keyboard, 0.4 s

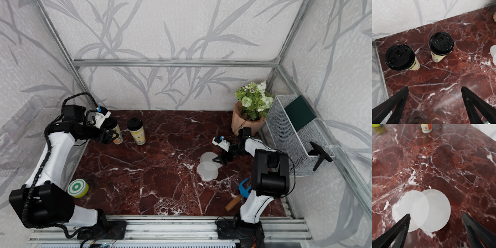R 173 812 474, -68 68 25, 37 2 93, 94. L -369 647 488, 30 77 56, 91 -5 -42, 94. Camera 894, 0 77 64, 100 0 0

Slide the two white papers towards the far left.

L> r1
